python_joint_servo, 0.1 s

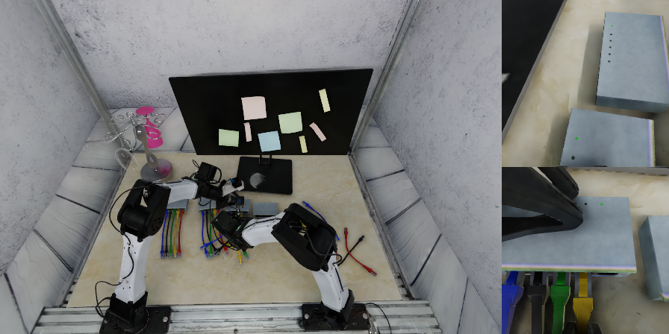R joints 55 117 62 -6 37 47, 335 -9 21, 73 -3 -69, -4 -100 0, 6. L joints -23 129 83 -11 45 47, 423 3 38, 9 -79 -60, -99 -11 -1, 14. Camera -146 -47 877, 67 -1 -74, -1 -100 -1
right.servo_j([0.964, 2.039, 1.090, -0.106, 0.649, 0.817])
right.gripper.move(0.006)
left.servo_j([-0.400, 2.247, 1.452, -0.196, 0.781, 0.817])
left.gripper.move(0.014)

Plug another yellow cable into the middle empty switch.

right.servo_j([0.948, 2.038, 1.099, -0.108, 0.635, 0.799])
right.gripper.move(0.000)
left.servo_j([-0.404, 2.260, 1.449, -0.213, 0.763, 0.815])
